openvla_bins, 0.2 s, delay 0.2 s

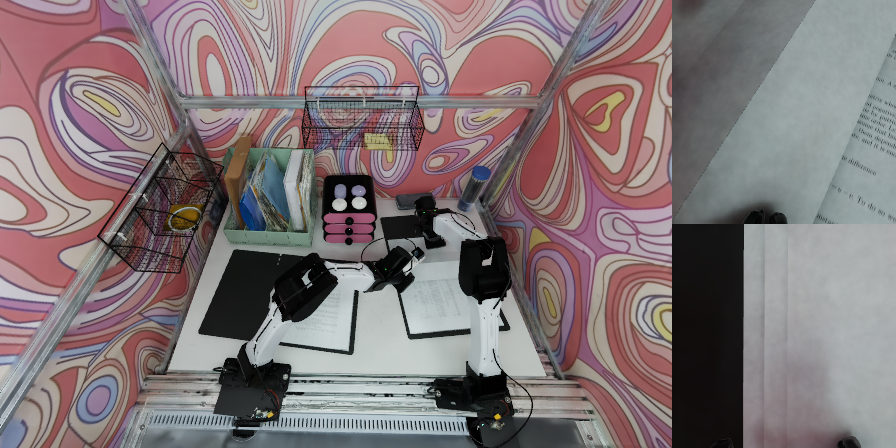R 379 59 1049, 42 29 86, 8 93 -35, 43. L 250 175 956, 64 11 76, 53 66 -54, 2. Camera 891, -2 -63 -77

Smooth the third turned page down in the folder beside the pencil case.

129 117 118 128 127 128 118 131 117 116 128 128 128 4
